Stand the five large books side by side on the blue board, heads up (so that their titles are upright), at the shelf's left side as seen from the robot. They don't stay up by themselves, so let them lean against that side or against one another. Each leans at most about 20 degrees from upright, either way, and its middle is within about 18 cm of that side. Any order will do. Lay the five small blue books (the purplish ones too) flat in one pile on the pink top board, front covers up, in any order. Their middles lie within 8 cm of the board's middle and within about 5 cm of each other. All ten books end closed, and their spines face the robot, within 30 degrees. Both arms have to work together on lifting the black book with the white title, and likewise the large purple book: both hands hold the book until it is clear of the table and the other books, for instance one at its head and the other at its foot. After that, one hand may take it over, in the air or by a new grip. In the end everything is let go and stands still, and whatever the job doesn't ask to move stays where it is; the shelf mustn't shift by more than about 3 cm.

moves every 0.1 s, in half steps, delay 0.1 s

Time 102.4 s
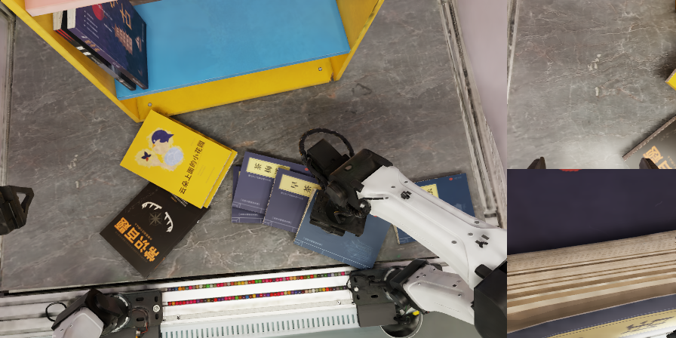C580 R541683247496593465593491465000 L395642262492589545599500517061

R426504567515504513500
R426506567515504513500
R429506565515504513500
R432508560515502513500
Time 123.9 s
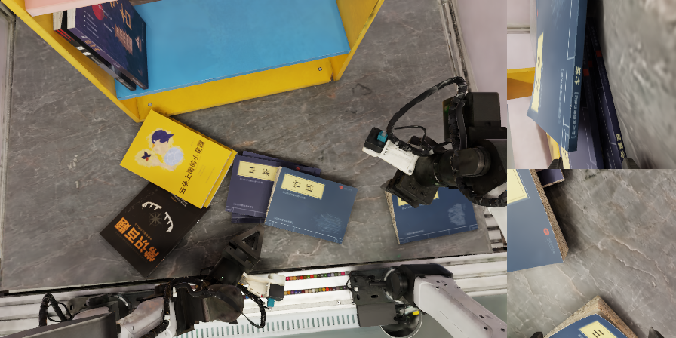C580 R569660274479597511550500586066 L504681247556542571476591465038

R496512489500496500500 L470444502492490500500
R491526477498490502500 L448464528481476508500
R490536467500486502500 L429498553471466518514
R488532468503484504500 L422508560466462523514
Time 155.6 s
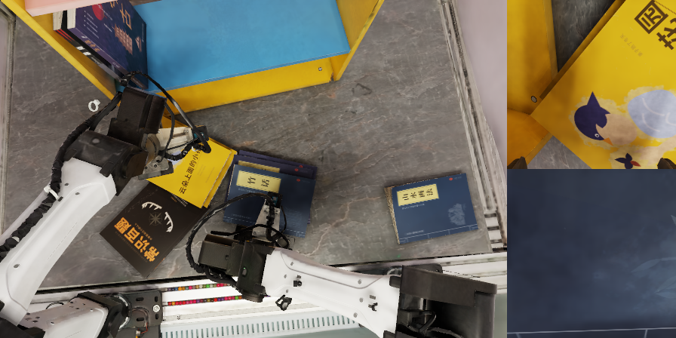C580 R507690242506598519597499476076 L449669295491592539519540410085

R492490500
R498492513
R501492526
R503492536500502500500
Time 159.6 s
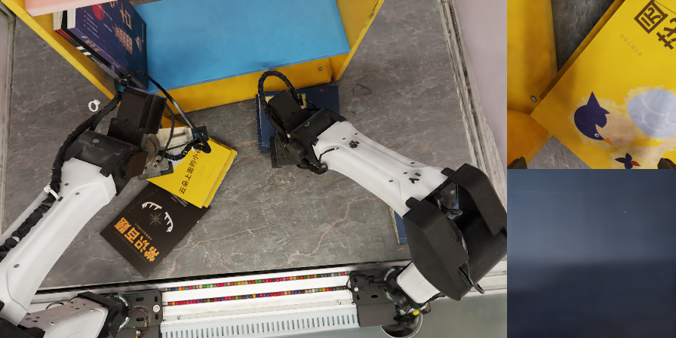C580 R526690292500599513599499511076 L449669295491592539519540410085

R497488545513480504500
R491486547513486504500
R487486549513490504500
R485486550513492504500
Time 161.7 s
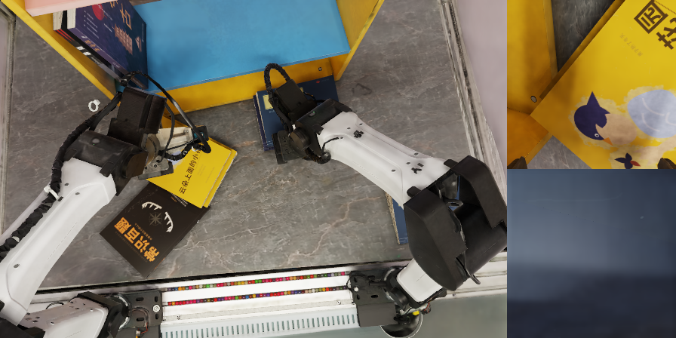C580 R528690295499599511598498521076 L449669295491592539519540410085

R482488534514500508500
R483488530511500506500
R483488528511500506500
R484488523509500506500
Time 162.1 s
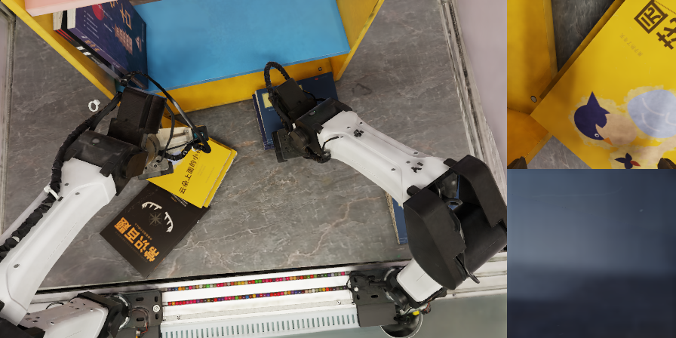C580 R528690296500599513598498522076 L449669295491592539519540410085

R484488523512502508500
R484488523511502506500
R484490523509502506500
R484490523509502506500
R484490523509502506500
R484490523509502506500
R484490523510500508500
R484490523512500508500
R484490523512502508500
R489482504512502508500
R493474485510502508500
R495446474509502506500
R499418465507502507500
R503416461
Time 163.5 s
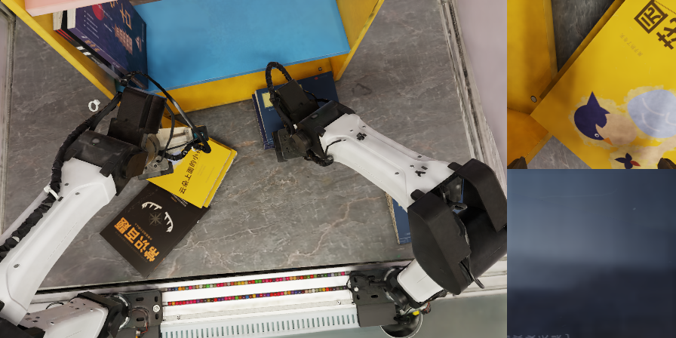C580 R527686297497598519598499522076 L449669295491592539519540410085

R515434450498514513500 L512500498
R529460439492524520500 L526500495498502500500
R538482432487534527500 L540500494
R540490431484538534500 L550500494496502503500
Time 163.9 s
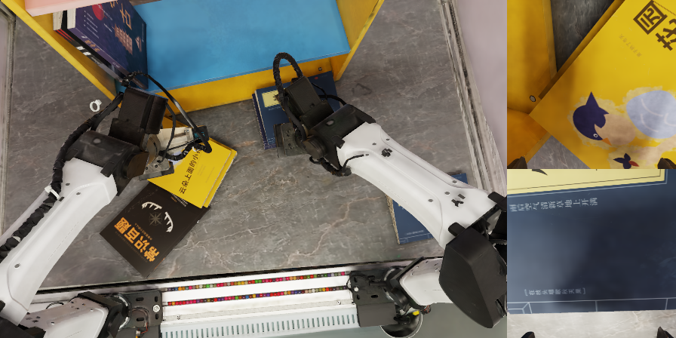C580 R528677297490596528599506515076 L451670295491592538519539410085

R532492443487538539500 L554498496
R523492449488536543500 L554498496
R517496452489534547500 L554498494
R514496457491534549500 L556498495498498502500
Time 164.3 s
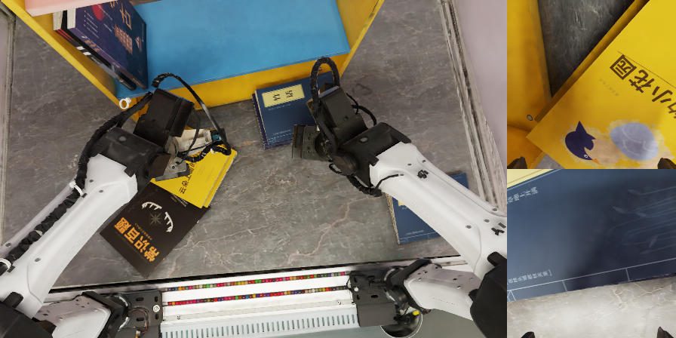C580 R534676295481593532598521498076 L458670294491592538517539409085

R511500461491532551500 L558498495
R508498466494530552500 L560498496
R507498472496526554500 L564498494
R506498476499526555500 L566500493
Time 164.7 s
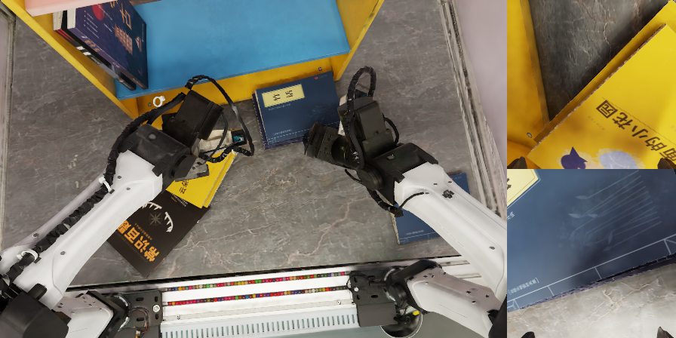C580 R539677295469586540589541482076 L468670294490592537516538409085

R504496481501524557494 L570500494
R503496483503522556494 L572502494
R504492487505520558495 L577504497
R504490489507518558500 L581504497500496502500
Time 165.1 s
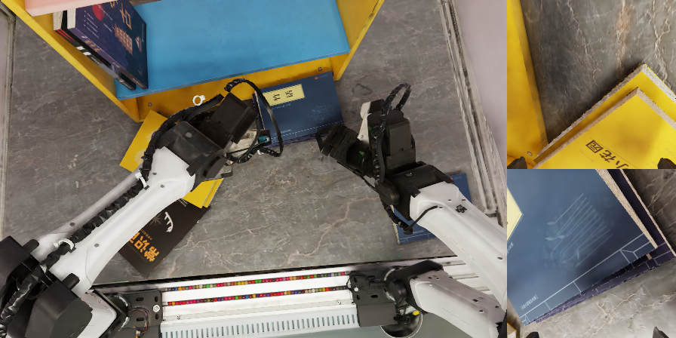C580 R544679296457574553571563469071 L482670294491592537516538409085

R504486491509516559500 L583506498
R504484491511516559500 L583508496503496504500
R493482487507508546500 L554508496
R493486485504506544500 L553510498
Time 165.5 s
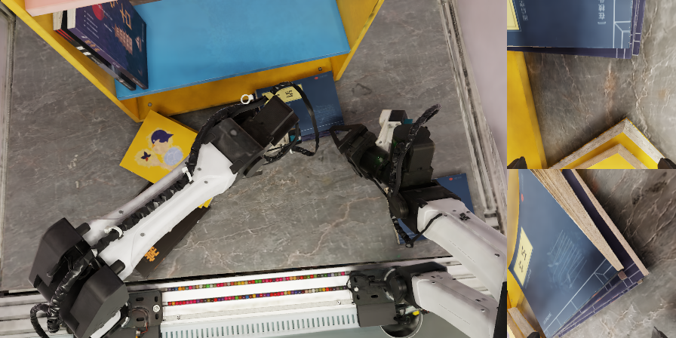C580 R549678298452560564553578466070 L495671295491592538517539410085

R499488486505508546500 L558512503500496502500
R506500478501510549500 L568514513
R503502475499510547500 L567518509
R493492477501506545500 L554520508
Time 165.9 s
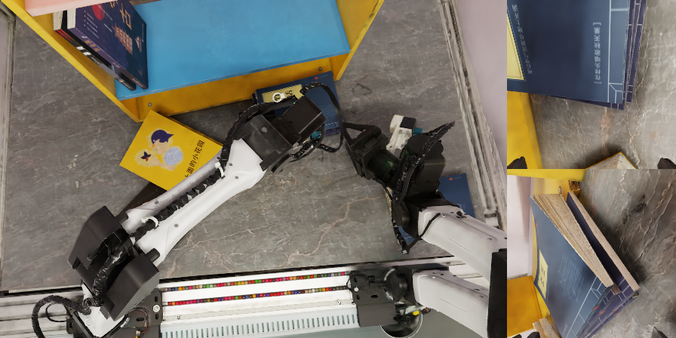C580 R553679300450549572535587465070 L505673297491592539518540410085

R492484479502504542500 L545518510498498502500
R492488479500504541500 L533518514
R491492477497504539500 L529518515
R485492476496498529500 L520528506
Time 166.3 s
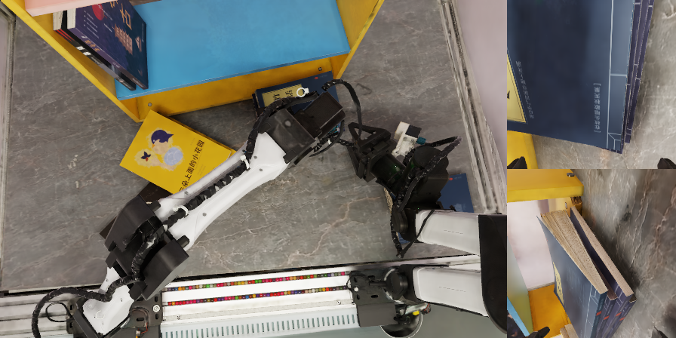C580 R556679300449539577517592465070 L513676301492592539519540411085

R481488475496494521500 L507538497
R479488476497490515500 L500530490
R478498472494490511500 L502532491
R480502469492490510500 L505532495
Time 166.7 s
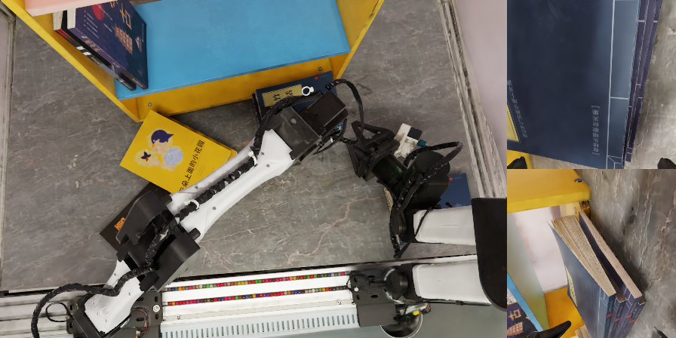C580 R556677301449533580510594467070 L514679302491592539519540410085

R480508469489490508500 L505532495
R483506475491490508500 L501536496
R486506482493492505500 L502534498
R493510487493496503500 L502530498
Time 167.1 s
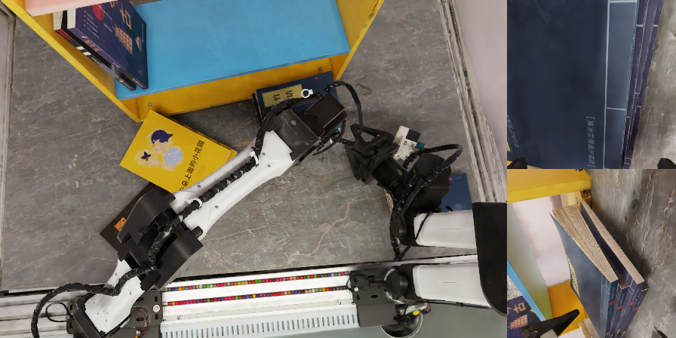C580 R555677298446532578508594466070 L514682302491592539520540410085

R496510491494498501500 L502528498
R499506496 L500530498
L500532498
L500534498
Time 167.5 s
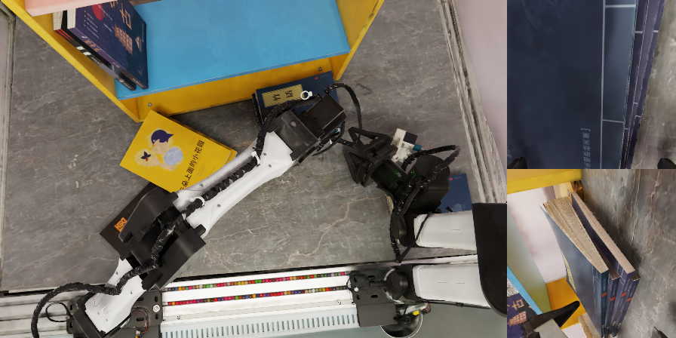C580 R554678297444534576507593464070 L515684302491592539520540410085

L499530496
L499524494
L499518494
L499516494
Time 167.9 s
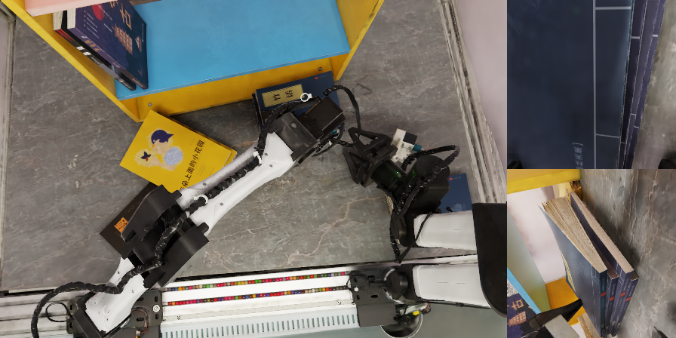C580 R554678297444534576507593464070 L515686302491592539520540410085

L499516494
L497514494
L495514497
L495514497
L497514496
L497514496
L497514494
L497514496
L495514497
L494506501
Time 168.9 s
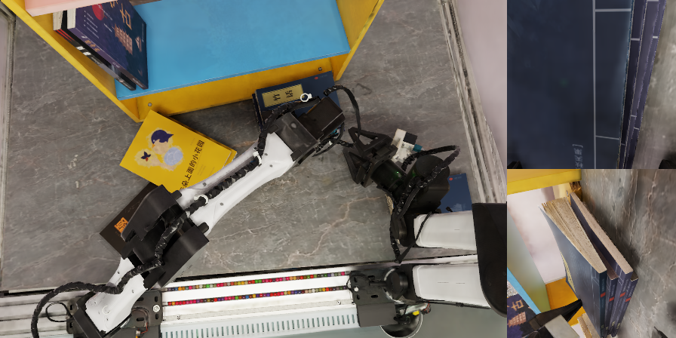C580 R554678297445534576507593463070 L515686302491592539519540410085

L493498507
L492498512
L493498518
L491498526
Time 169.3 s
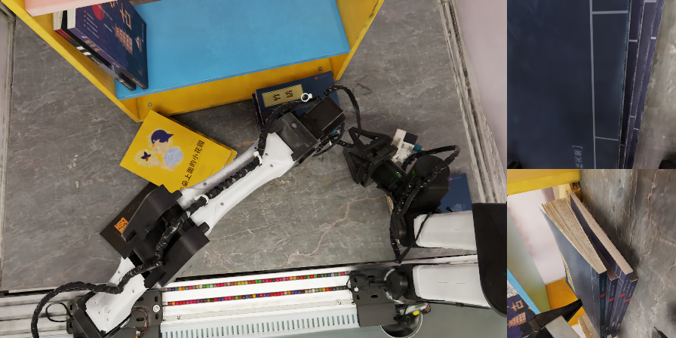C580 R554678297445534576507593463070 L515686303491592539518540410085

L488498531
L487498527
L486498523
L488498523
